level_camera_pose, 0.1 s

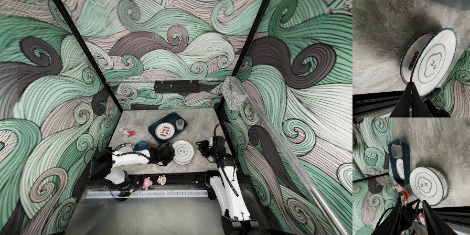R 149 692 329, -48 64 60, 40 77 -49, 41. L -39 813 291, 41 86 30, 70 -51 50, 5. Camera 894, -1 76 65, 100 1 0
R537673332452564560540577451041 L490703323541586530570449550005

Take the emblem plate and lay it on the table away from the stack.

R534673332447563556543577453041 L491692330543584533568446550000
